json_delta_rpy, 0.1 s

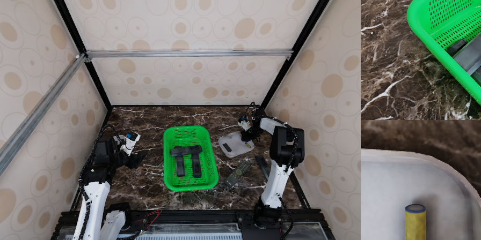R 443 -356 18, 22 8 -97, 35 -94 0, 22. L 248 245 223, 68 -46 -57, -56 -83 0, 72. Camera -129 65 881, 65 -1 -76, -1 -100 1

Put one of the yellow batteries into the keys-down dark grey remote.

{"right": {"grip": 0.23}, "left": {"grip": 0.78}}
